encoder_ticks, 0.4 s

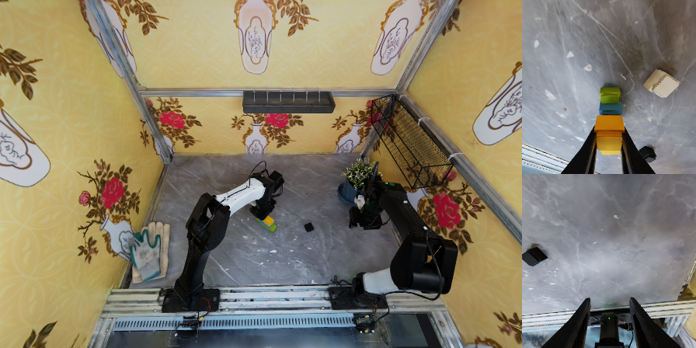R joints -9 83 63 -72 -1 0, 230 -340 117, -1 0 -100, -15 -99 0, 53. L joints -41 121 97 -64 0 -90, 311 37 66, 2 -2 -100, 76 -65 3, 29. Camera -133 58 885, 64 -1 -77, -2 -100 0
1947,2990,2770,1230,2040,2045,53,1582,3421,3153,1314,2052,1023,29

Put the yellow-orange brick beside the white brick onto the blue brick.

1947,2990,2770,1230,2040,2045,54,1582,3429,3157,1313,2055,1025,0
